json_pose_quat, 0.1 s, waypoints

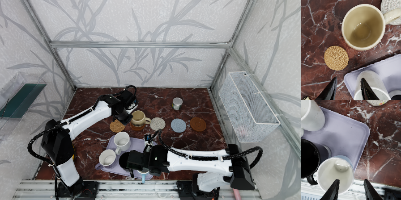R 103 -66 154, 39 7 -92, 18 -98 0, 40. L 335 81 156, 31 -4 -95, -61 -77 -17, 39. Camera -124 -62 877, 64 0 -77, 0 -100 0
{"right": {"position": [0.103, -0.066, 0.154], "rotation": [0.019, -0.975, -0.087, -0.203], "gripper": 0.040}, "left": {"position": [0.335, 0.081, 0.156], "rotation": [0.036, -0.928, 0.337, -0.153], "gripper": 0.039}}

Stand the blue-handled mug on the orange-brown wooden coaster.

{"right": {"position": [0.107, -0.070, 0.148], "rotation": [0.010, -0.974, -0.079, -0.213]}, "left": {"position": [0.306, 0.098, 0.169], "rotation": [0.004, -0.925, 0.347, -0.157], "gripper": 0.040}}
